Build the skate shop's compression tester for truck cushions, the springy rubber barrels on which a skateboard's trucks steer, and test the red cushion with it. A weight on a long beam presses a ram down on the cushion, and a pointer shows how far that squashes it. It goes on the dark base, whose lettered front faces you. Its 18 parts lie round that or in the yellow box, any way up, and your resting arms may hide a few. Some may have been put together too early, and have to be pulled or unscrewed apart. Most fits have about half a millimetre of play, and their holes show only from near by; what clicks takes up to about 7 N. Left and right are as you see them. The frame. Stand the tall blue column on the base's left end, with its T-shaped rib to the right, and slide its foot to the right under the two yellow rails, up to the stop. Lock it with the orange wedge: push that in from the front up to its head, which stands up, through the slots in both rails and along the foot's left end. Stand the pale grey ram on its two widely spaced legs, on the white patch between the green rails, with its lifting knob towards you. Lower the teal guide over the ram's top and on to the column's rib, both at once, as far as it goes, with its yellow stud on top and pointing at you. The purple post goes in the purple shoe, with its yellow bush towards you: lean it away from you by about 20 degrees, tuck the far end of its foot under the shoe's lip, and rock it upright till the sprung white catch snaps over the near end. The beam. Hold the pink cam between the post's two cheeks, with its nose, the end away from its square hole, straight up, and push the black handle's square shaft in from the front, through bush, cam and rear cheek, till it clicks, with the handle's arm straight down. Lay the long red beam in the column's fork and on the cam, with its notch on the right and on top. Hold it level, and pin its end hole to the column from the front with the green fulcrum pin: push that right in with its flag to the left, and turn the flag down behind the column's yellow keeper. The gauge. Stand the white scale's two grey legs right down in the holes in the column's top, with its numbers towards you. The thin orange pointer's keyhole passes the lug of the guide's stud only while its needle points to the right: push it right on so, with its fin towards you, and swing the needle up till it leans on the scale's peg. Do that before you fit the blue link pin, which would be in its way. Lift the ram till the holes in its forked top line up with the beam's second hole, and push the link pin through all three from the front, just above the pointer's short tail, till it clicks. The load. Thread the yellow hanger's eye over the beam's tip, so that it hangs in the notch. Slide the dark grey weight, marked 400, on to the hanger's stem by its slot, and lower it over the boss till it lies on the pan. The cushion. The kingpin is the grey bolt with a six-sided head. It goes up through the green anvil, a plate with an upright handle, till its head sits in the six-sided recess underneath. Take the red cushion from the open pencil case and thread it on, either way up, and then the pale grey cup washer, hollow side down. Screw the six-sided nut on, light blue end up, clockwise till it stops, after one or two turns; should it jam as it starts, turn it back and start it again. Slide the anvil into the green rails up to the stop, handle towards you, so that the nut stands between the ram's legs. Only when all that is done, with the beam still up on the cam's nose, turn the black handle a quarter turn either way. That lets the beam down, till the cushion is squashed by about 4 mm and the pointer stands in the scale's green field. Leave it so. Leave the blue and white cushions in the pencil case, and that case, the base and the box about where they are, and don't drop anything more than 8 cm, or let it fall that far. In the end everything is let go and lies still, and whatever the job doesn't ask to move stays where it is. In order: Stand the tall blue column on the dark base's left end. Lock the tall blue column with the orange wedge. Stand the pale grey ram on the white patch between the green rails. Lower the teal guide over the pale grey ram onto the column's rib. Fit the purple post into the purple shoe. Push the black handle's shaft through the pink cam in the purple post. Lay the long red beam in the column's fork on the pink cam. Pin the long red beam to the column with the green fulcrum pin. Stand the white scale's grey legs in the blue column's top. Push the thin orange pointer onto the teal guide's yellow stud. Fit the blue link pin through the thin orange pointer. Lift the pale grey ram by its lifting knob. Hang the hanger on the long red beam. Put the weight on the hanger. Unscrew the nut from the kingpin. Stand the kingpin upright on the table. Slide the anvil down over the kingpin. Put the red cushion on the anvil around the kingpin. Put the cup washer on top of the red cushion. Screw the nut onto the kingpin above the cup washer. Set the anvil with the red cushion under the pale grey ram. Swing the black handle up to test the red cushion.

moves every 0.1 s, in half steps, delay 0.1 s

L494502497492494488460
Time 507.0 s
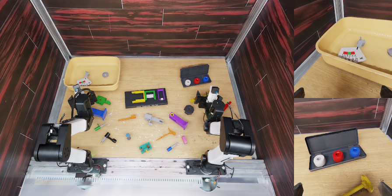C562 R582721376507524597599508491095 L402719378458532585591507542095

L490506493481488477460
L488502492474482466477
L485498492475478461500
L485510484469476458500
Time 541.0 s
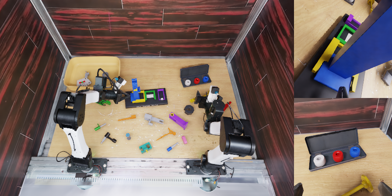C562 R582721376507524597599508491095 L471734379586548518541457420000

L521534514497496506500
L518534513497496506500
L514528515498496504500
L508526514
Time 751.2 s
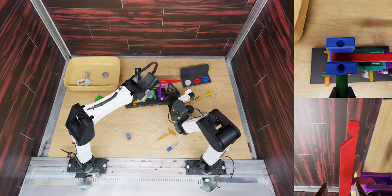C562 R529705379491500600502600500035 L488707373496579561600499507014

L500496508
L500496508
L500498503500498500490
L501498499499500501490
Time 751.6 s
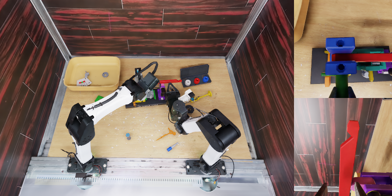C562 R529705379491500600502600500035 L488707373496579561600499507014

hold
hold
L500498500501500483490
L500498500503500465490
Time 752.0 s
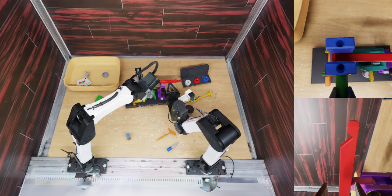C562 R529705379491500600502600500035 L488707373496579561600500507014

L501500499503500451490
L503498500502502441490
L504498502501500439490
L504498502501500436490
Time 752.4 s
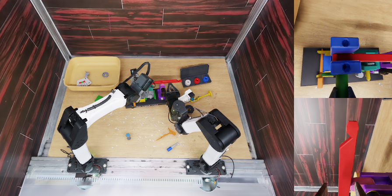C562 R529705379491500600503600500035 L488707373508577563599484507014

L504498502501500436490
L503498500503502438490
L504498499503502438490
L504498499503502438490
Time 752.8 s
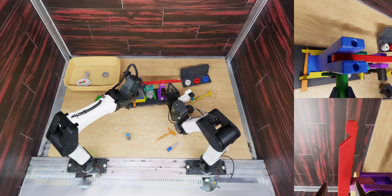C562 R529705379491500600503600500035 L488707373532569565588453506014

L504498499503502438490
L504498499501502439490
L504498499501504439490
L504498499503504438490
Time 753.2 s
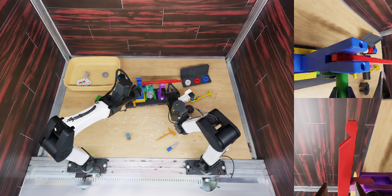C562 R529705379491500600503600500035 L488707373548558566574432505014

L503498497503504438490
L503496497503504438490
L503496497503504438490
L503496497504504439490
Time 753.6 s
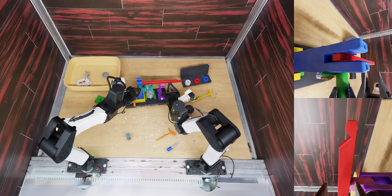C562 R529705379491500600503600500035 L488707373564538567548412504014

L503496497504504439490
L501496499504504439490
L501494499504506439490
L500494497504504439490
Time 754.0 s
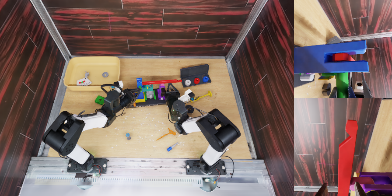C562 R529705379491500600503600500035 L488707373572516568521402501014

L500494497502504458490
L499492499501502475490
L499494499498502489490
L499496499497502494490
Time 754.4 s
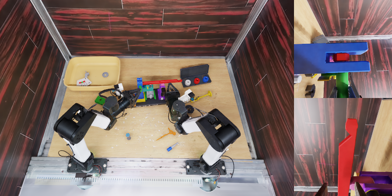C562 R529705379491500600503600500035 L488707373574500568501400499014

L497496497
L499496499
L499496499
L499496499
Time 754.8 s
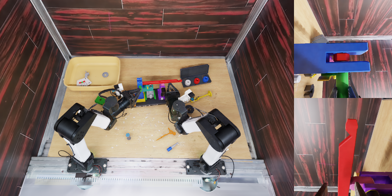C562 R529705379491500600503600500035 L488707373574500568500400500014

hold
L501498499500500500490
L501498499500500500516
L500498500500500500516
L501498499500502500513
L506496492500506500500
L509496489501508499500
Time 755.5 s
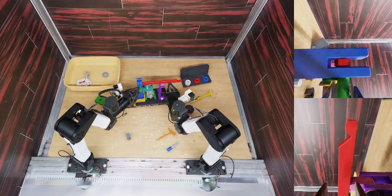C562 R529705379491500600503600500035 L487707374571500570500400500028

L507494490501508499500
L507494490501508499500
L506494492501506499500
L503494494
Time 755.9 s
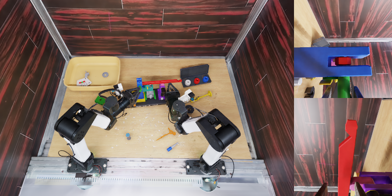C562 R529705379491500600503600500035 L488707374572500569500400500028

L502494496
L500494497
L499494499
L499494499
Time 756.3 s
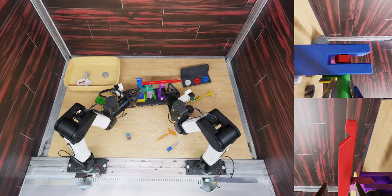C562 R529705379491500600503600500035 L488707373573500568500400500028

L499494499
L499494499
L499494499
L499496499
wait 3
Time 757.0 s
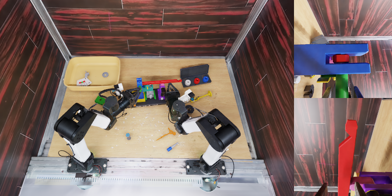C562 R529705379491500600503600500035 L488707373573500568500400500028

L481500482
L463500463
L438508471499502514500
L424512488496506525500
L420520511494508541508
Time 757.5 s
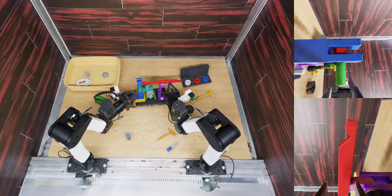C562 R529705379491500600503600500035 L481705369572500569501400499028

L426544514487514550508
L459558505483516546505
L460560510480518546500
L454560512478520550500
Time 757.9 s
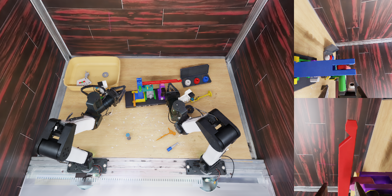C562 R529705379491500600503600500035 L468703374570510570516401499036

L460546510483516540500
L454538512485516543500
L450544511482518549500
L461538508484516539500
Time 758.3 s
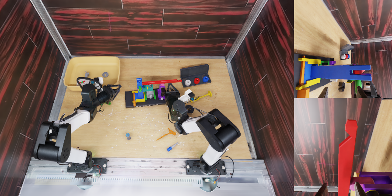C562 R529705379491500600503600500035 L459708378569530565537407503036

L453538514484514542500
L450554511477516546500
L435556524475516553500
L427554530476516557500
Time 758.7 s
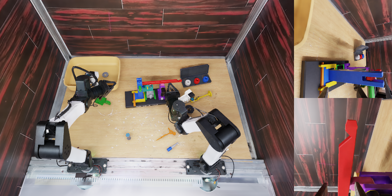C562 R529705379491500600503600500035 L450707384564545563555416504036

L428558525475516558500
L425564522473514560500
L424564524473512560500
L423562525473512560500
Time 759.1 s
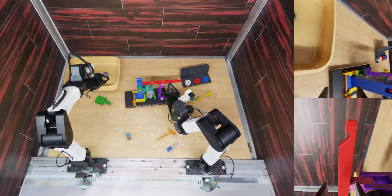C562 R529705379491500600503600500035 L439709393552563558575434504036

L420562528473512560500
L418562529473512560500
L440556509476510544500
L439556507476508544500
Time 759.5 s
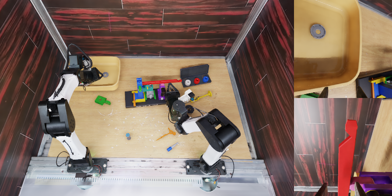C562 R529705379491500600503600500035 L428713402535577553590456504036

L436556513474508546500
L444548516479508539500
L437552520478506542500
L431558517476506544500
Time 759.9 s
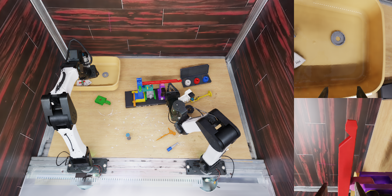C562 R529705379491500600503600500035 L421716407521585549597474503036

L441550516477506537500
L437554517477506540500
L437556512476506539500
L437556514477506537500
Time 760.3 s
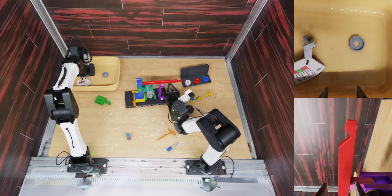C562 R529705379491500600503600500035 L413719413507589546600492501036

L443556509477506534500
L449554501478504529500
L458548498479504525500
L465544497481504520500
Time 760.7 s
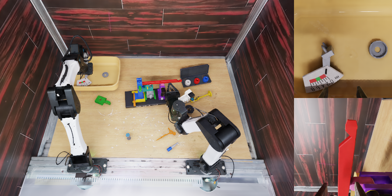C562 R529705379491500600503600500035 L406723418494590543600506500036

L471542495481502518500
L473542492482502516500
L476542492482502513500
L476542492482502513500
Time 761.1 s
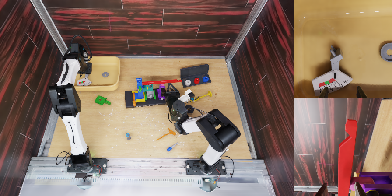C562 R529705379491500600503600500035 L402724420488590542599514498036

L476542495482502513500
L481540491483502511500
L485538487483500508500
L488536484483500505500
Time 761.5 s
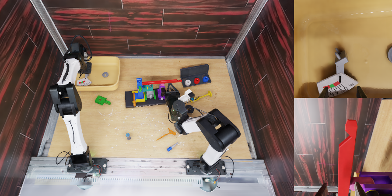C562 R529705379491500600503600500035 L400725422485590541598518498036

L489534483484500504500
L491536484484500504500
L492538483484500504500
L494534484486500502500
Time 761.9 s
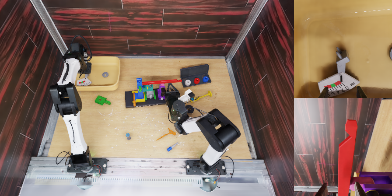C562 R529705379491500600503600500035 L400725421484590540598519497036

L495522488490500501500
L497506494
L499496499
L500494503
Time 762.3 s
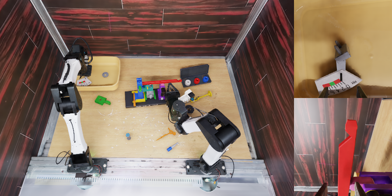C562 R529705379491500600503600500035 L399730419483593534598520496036

L501496501
L501496501
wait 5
L497516508501500501500
L494532514
L492542518503498503500
L491544514
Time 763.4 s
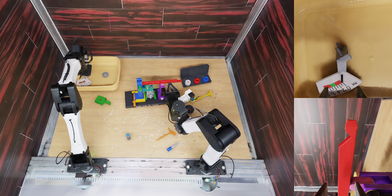C562 R529705379491500600503600500035 L399729420483592535598520496036

L491548511
L491546508
L491546508
L491544505
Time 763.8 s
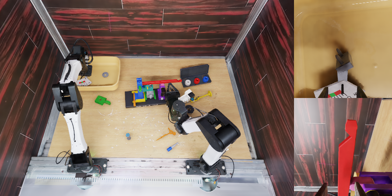C562 R529705379491500600503600500035 L398733422482591536598521497036

L491540505
L493536507
L493536507
L494534505
